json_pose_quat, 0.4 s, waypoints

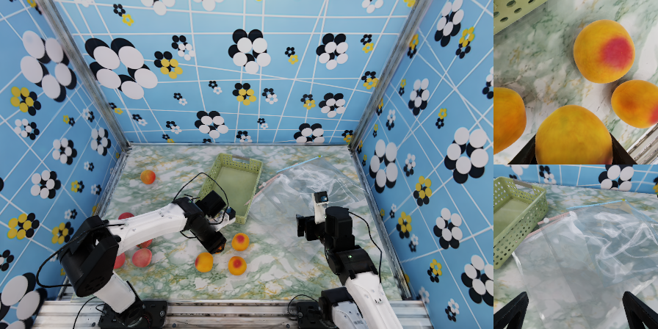R 261 -262 176, 81 13 -58, 16 -99 0, 92. L 207 62 72, -1 -25 -97, -72 -67 18, 61. Camera -118 -50 904, 63 1 -77, 1 -100 0
{"right": {"position": [0.261, -0.262, 0.176], "rotation": [0.036, -0.886, -0.071, -0.457], "gripper": 0.092}, "left": {"position": [0.207, 0.062, 0.072], "rotation": [0.116, 0.913, -0.390, 0.044], "gripper": 0.061}}

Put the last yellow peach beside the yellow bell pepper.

{"right": {"position": [0.260, -0.262, 0.176], "rotation": [0.040, -0.884, -0.072, -0.460]}, "left": {"position": [0.219, 0.056, 0.040], "rotation": [0.107, 0.913, -0.386, 0.080], "gripper": 0.082}}
